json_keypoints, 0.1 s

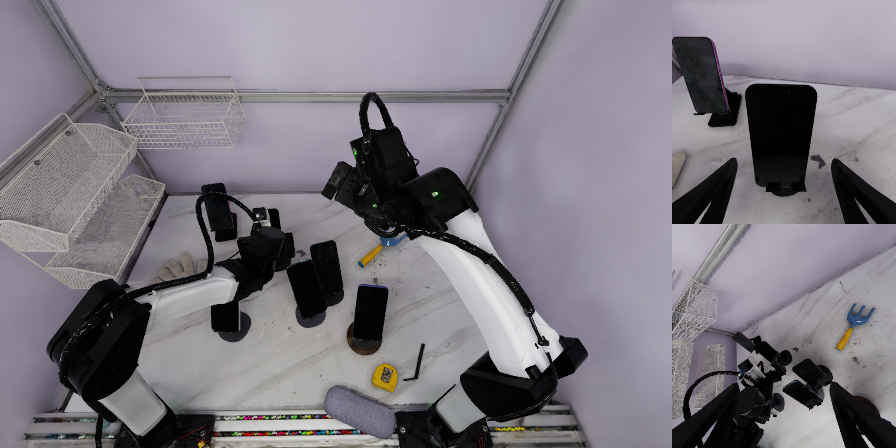R 358 -103 380, 71 26 -65, -17 -84 -52, 92. L 438 115 134, 87 10 -48, 11 -99 0, 92. Camera -57 -62 795, 64 -1 -77, -1 -100 1
{"right": {"points": [272.6, -134.2, 457.5, 367.7, -56.0, 408.8, 348.8, -149.6, 350.3]}, "left": {"points": [333.1, 103.1, 192.0, 444.1, 59.4, 134.5, 431.3, 170.7, 134.3]}}

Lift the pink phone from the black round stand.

{"right": {"points": [272.6, -134.2, 457.4, 367.7, -55.7, 408.8, 348.7, -149.8, 350.1]}, "left": {"points": [342.8, 105.8, 170.7, 453.6, 61.1, 113.2, 441.4, 173.0, 113.0]}}
